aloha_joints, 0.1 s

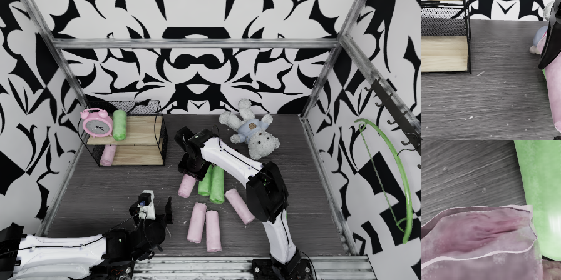R joints 44 120 108 -68 -6 65, 315 16 112, 7 20 -98, -35 -91 -21, 46. L joints -75 58 17 5 -65 -37, 204 129 133, 96 -10 -25, -9 -99 6, 86. Camera -127 -44 899, 62 -2 -79, -1 -100 2
[-1.305, 1.015, 0.300, 0.080, -1.140, -0.653, 0.99, 0.768, 2.091, 1.883, -1.193, -0.097, 1.137, 0.53]

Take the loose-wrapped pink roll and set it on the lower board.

[-1.419, 1.110, 0.373, -0.173, -1.275, -0.820, 1.00, 0.762, 2.072, 1.879, -1.177, -0.115, 1.125, 0.01]
